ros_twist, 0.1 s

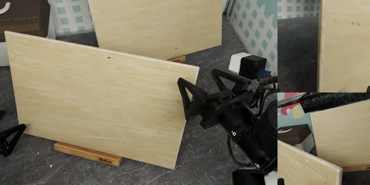R 180 -190 324, 95 30 -1, 29 -93 -25, 88. L 296 267 115, 65 -75 -15, -72 -66 19, 93. Camera -118 -2 728, 58 -12 -81, -20 -98 0

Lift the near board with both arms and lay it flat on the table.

right_twist: {linear: {x: -0.002, y: 0.032, z: -0.057}, angular: {x: -0.10, y: 0.02, z: 0.07}}
right_gripper: {position: 0.093}
left_twist: {linear: {x: 0.000, y: 0.000, z: 0.000}, angular: {x: 0.00, y: 0.00, z: 0.00}}
left_gripper: {position: 0.093}
